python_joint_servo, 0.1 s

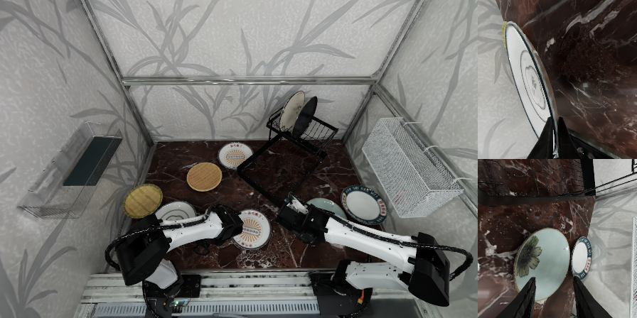R joints 56 72 48 -62 50 16, 221 -214 144, 67 -40 -63, 32 -62 72, 43. L joints -55 87 48 -78 -39 -38, 166 251 91, 31 65 -69, -32 -61 -72, 5. Camera -120 65 883, 64 0 -77, -1 -100 0
right.servo_j([0.969, 1.259, 0.839, -1.081, 0.878, 0.281])
right.gripper.move(0.043)
left.servo_j([-0.963, 1.520, 0.834, -1.364, -0.681, -0.666])
left.gripper.move(0.005)

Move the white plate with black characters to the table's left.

right.servo_j([1.073, 1.312, 0.786, -1.310, 0.894, 0.420])
right.gripper.move(0.044)
left.servo_j([-1.017, 1.622, 0.944, -1.304, -0.725, -0.596])
left.gripper.move(0.000)
